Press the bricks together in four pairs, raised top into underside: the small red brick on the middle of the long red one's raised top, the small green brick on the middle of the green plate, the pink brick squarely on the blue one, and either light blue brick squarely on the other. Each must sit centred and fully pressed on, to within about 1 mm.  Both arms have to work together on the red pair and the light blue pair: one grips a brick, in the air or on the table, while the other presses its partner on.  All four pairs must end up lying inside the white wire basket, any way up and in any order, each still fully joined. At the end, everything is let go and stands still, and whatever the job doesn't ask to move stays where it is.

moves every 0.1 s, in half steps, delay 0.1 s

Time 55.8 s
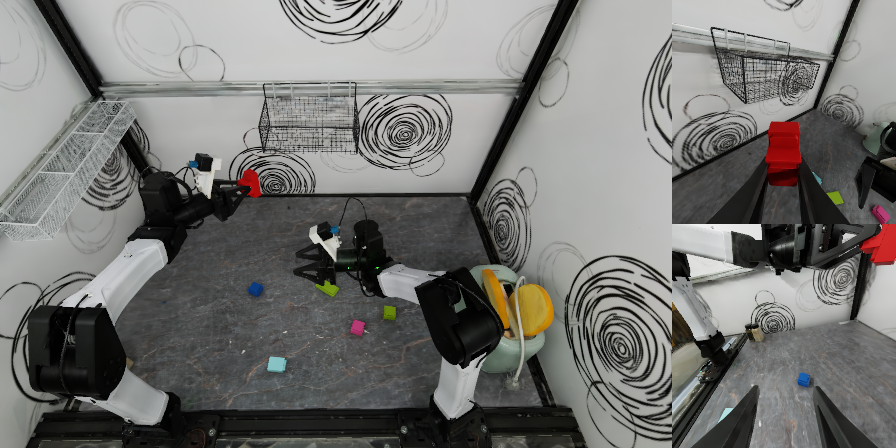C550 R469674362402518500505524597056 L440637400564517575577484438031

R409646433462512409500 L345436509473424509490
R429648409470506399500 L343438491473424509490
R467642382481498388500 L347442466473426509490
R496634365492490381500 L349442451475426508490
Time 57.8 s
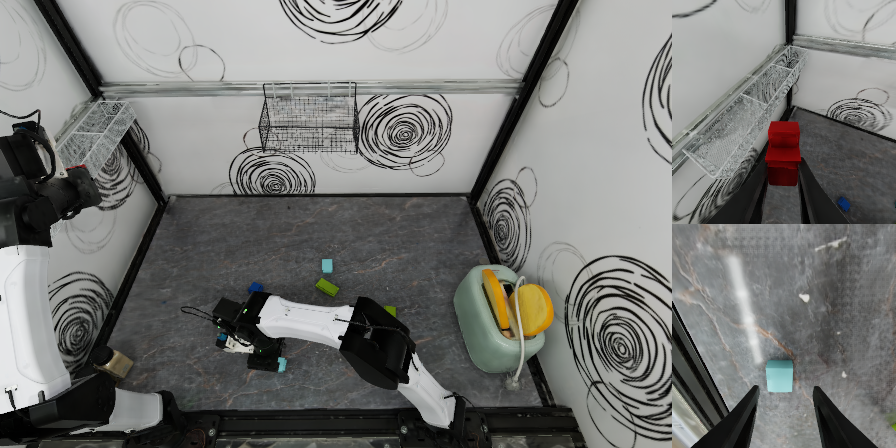C550 R462711318499600500510500600056 L378608365463550579591500542031

R508506490497498495500 L496492505
R501502495 L497498507
R500500496 L498502508
R496498498 L500502507
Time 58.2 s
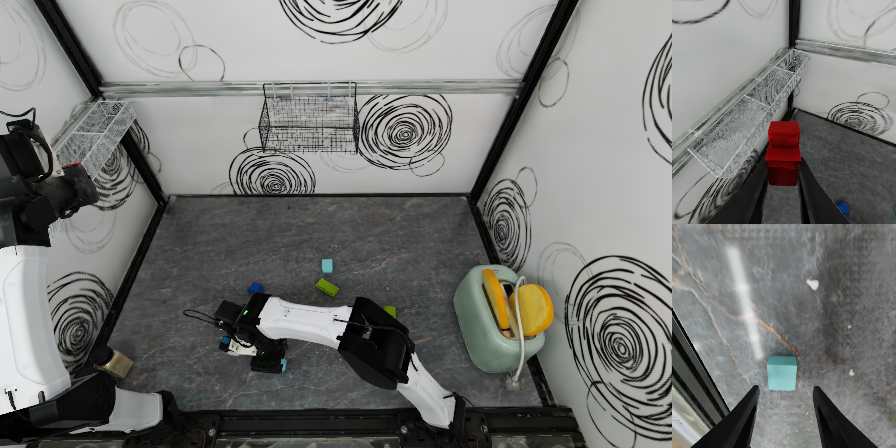C550 R464712317502600499509501600056 L377607365462549579590499544031

R496498498 L500500504
R497498499
R496498500
R496498500
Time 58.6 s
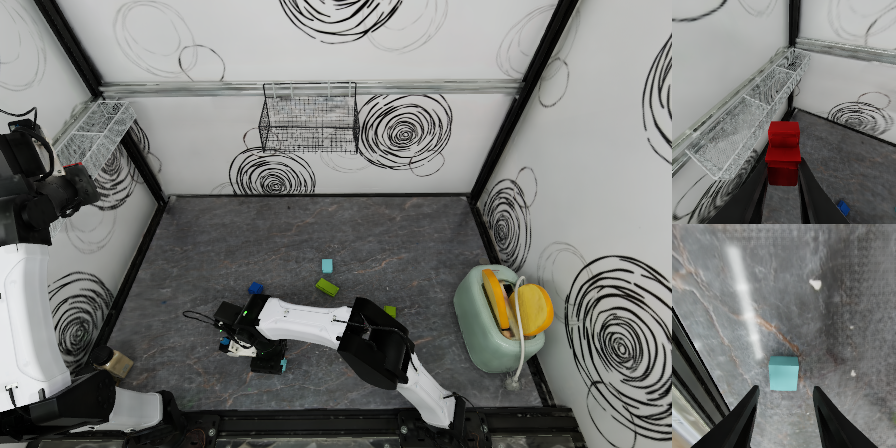C550 R464712316502600499508501600056 L377607365462549579590499544031

R496498500
R496498500
R496498500
R496498500
R497506499 L490500506498504501490
R498514497 L477498512497508499490
R498528497 L446494523497518499490
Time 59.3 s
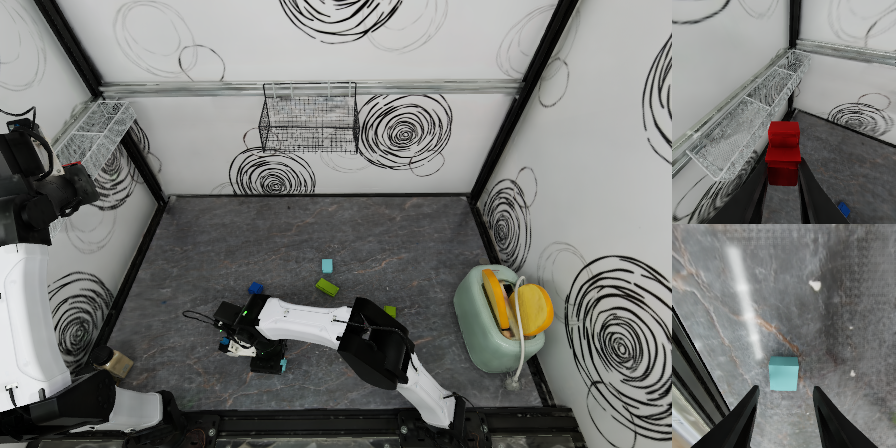C550 R464712316501600500508500600056 L375607366461549578590499545031

R501542495 L427494530497530499490
R504542495 L410498528498542501490
R505534497 L406504526500552500490
R502518499 L424512518500552500490
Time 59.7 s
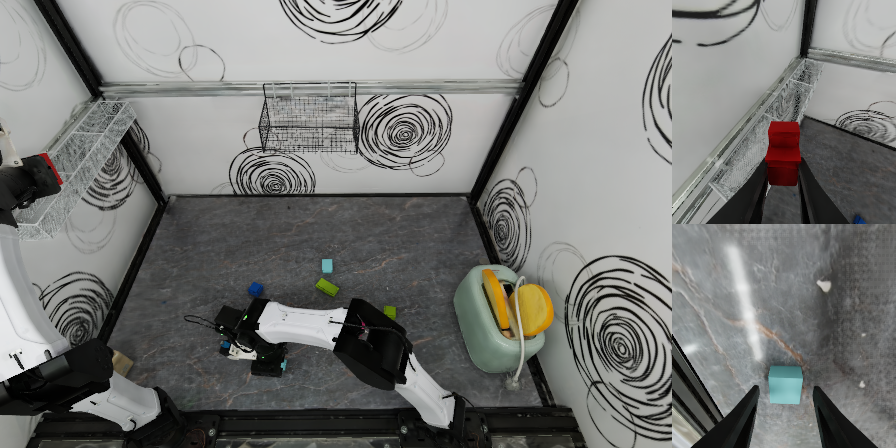C550 R463717316501600499508500600056 L354604369466547581592499539031

R502512499 L447518513502552499490
R503510498 L486536511496544498490
R505510497 L507546512492536495490
R507510496 L521560515487526494490
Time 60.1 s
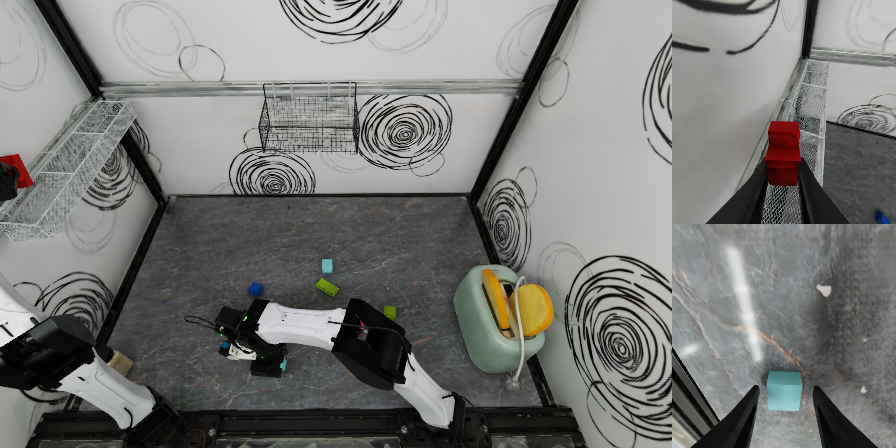C550 R463717316500600500508500600056 L343607370478547586597500525031

R507510496 L517576517481520492490
R505508497 L513578518480514491490
L513564513484510496490
L514546512488508496490
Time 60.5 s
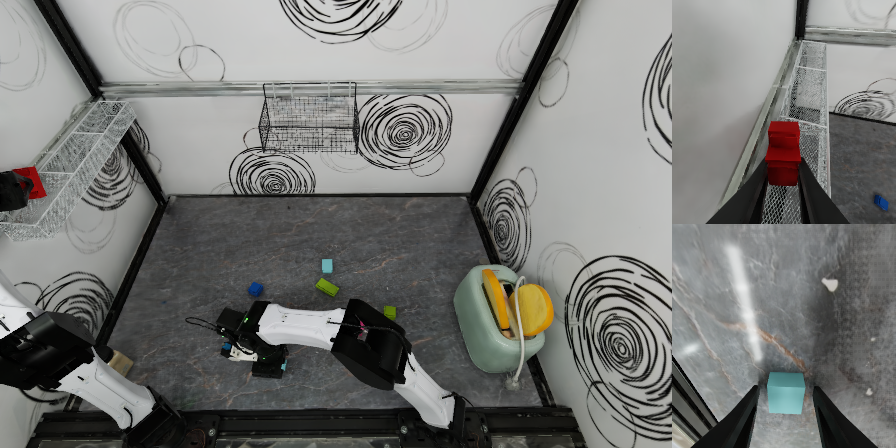C550 R463718316501600499508501600056 L343617372484554583598498520031

L512538509489508497490
L510516505496506500490
L509512504496506500490
L509512504497506499490
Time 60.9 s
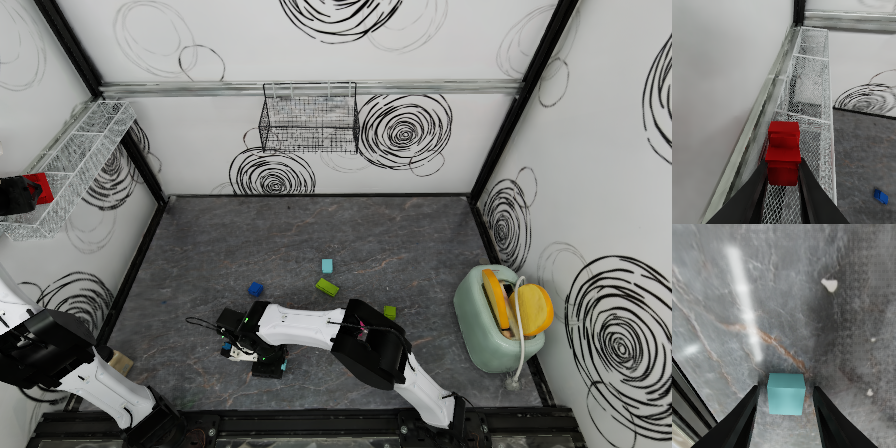C550 R463718316501600499509501600056 L343620372485557581598498519031

L512510504497506499490
L512512504497506499490
L512510504497506499490
L511508503
L509502499
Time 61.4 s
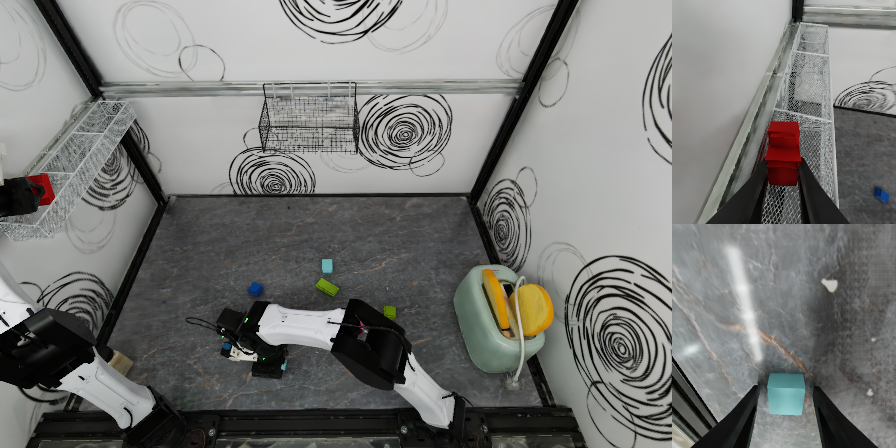C550 R463718316501600499509501600056 L344621373486557581598499518031

L506500499
L506500499
L506498499
L506498499
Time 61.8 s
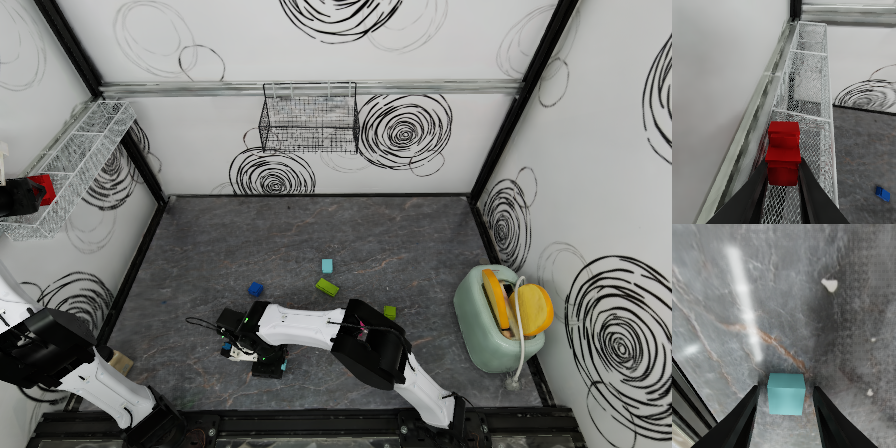C550 R463718316501600499509501600056 L344622373486558581598499517031

L506498499
L504498500
L503498498
hold
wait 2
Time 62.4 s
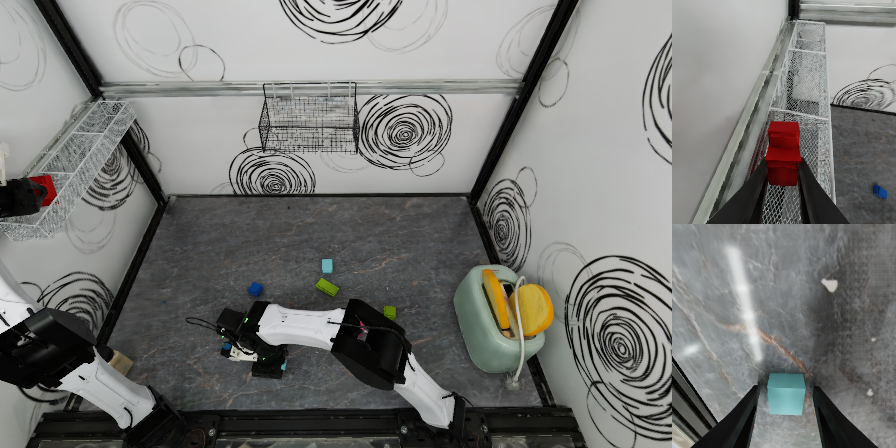C550 R463718316501600499509501600056 L345622373487558580599498517031

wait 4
L500496500500500500514
L500496500500498500513
L500498500500500500512
hold
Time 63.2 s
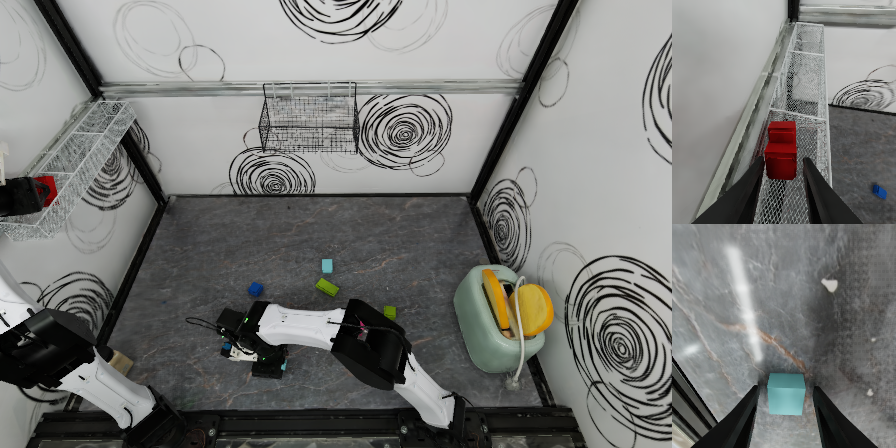C550 R463718316501600499509501600056 L345621373487558581599499517043

L498504501
L498504501
L498504501
L498504501
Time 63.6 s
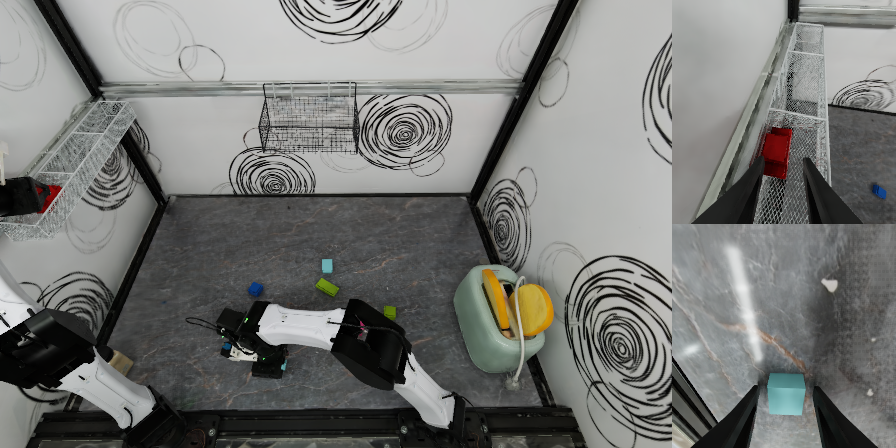C550 R463718316501600499509501600056 L345621373487558581599499517043

L497504502
L497504502
L497504502
L497508502
L497508502
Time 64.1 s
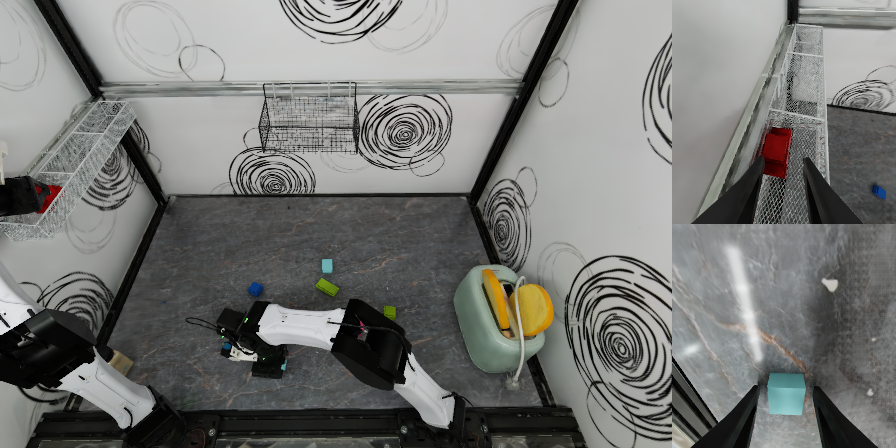C550 R464718316501600499509501600056 L345620373487557581599499517043

L498508504
L498506504
L498504501
hold
hold
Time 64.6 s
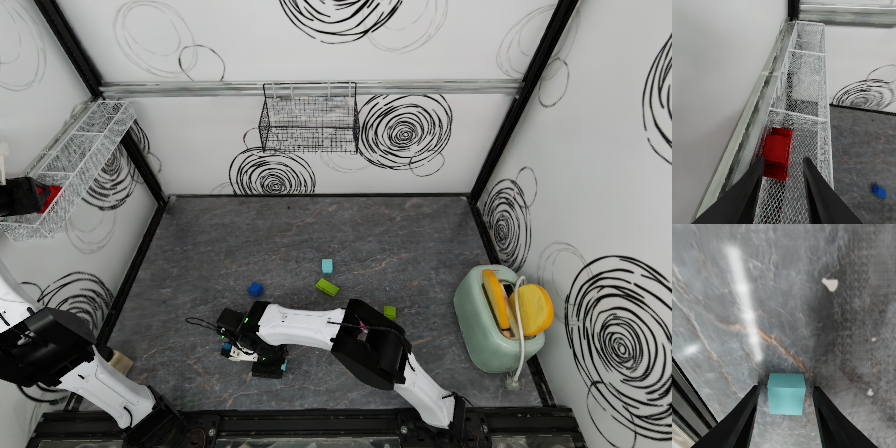C550 R464718316501600499509501600056 L345621373488558580599498517043

hold
R500500500500500500460 L502488496503500501500
R500500500500500500460 L501480495505500501500
R500500500500500500463 L504454491513500502500
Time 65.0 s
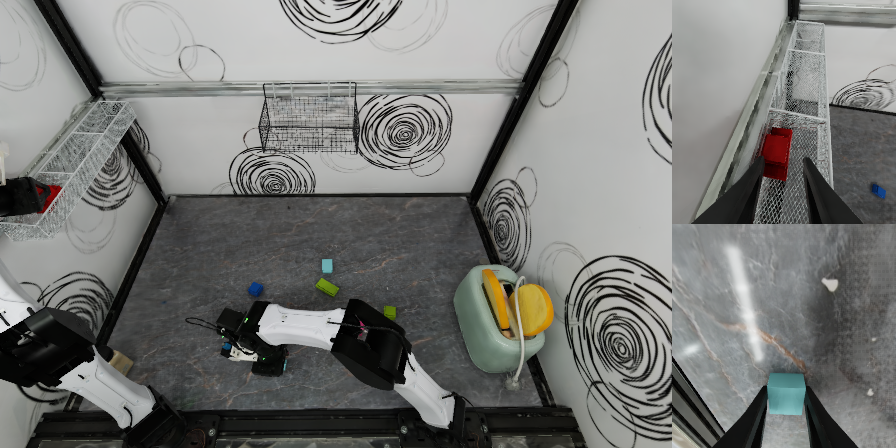C550 R464718316501600499509501600030 L345620373488557581599498516043

R500500500500500500471 L506434487518500503500
R501500502500500500471 L510420478521498504500
R500500500500500500471 L514420473522498501500
R500488500 L539438465518498499500
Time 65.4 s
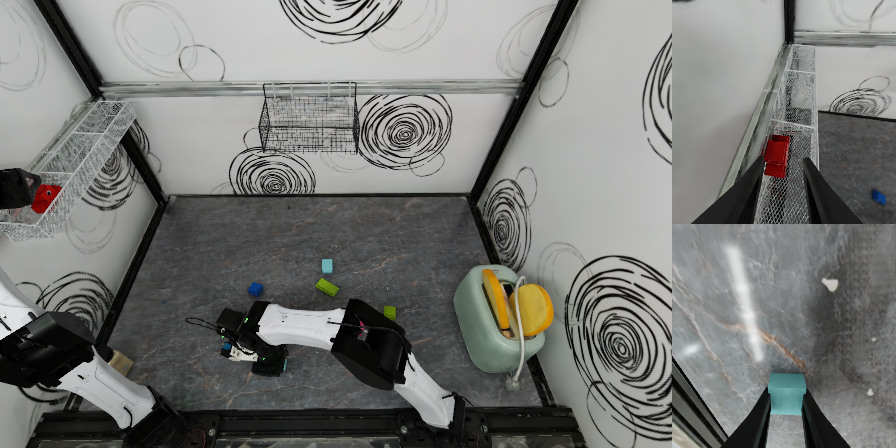C550 R464718316501600499509501600030 L346610371487549586599500515043

R500478500 L566448454513498499500
R499458510500504504490 L597462451510498497500
R493436520502506511490 L613464455509498499500
R488426558505520525490 L608492493501500495513
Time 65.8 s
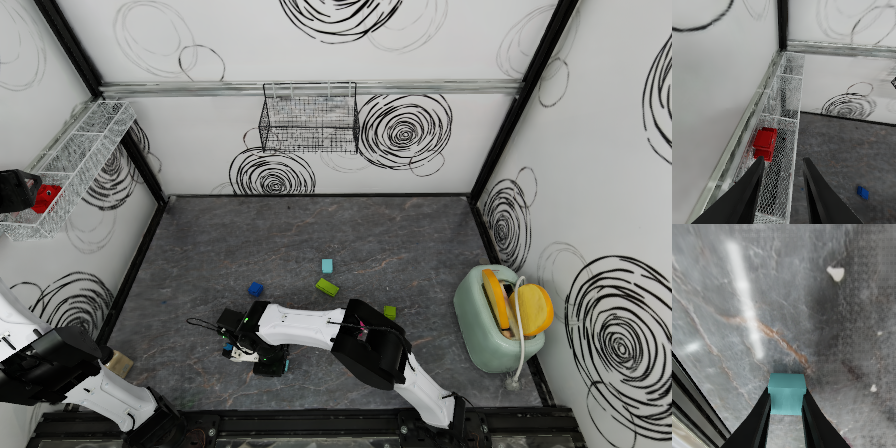C550 R465718315504600498509501600030 L359607365490547587599496513043

R487418592509532539490 L585518526494498490513
R495422639515548556490 L557552571484496481507
R501432665519556566490 L544580600477496477500
R510440671523558570490 L544594611473494474500
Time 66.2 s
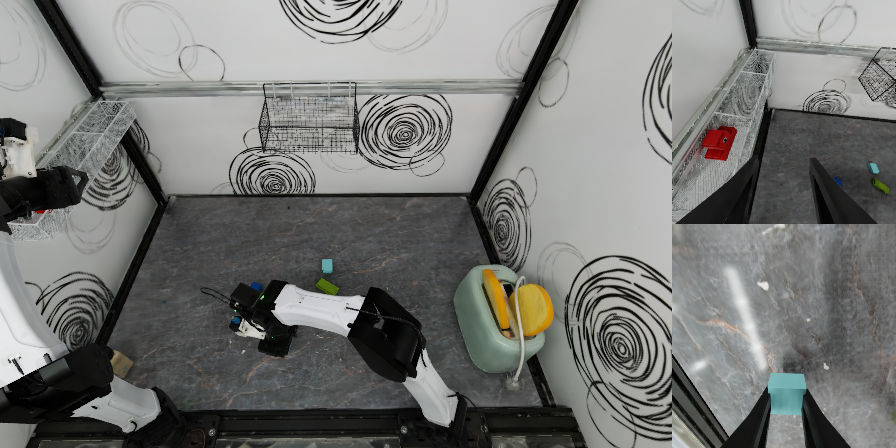C550 R469711331488599502528501596030 L376612373500553585599489506055

R507436675528556574490 L550594610472492477500
R516424670535554577490 L563580597476492484500
R522408669540552579490 L572566590480492486500
R539396663546550577490 L581564580480492491500
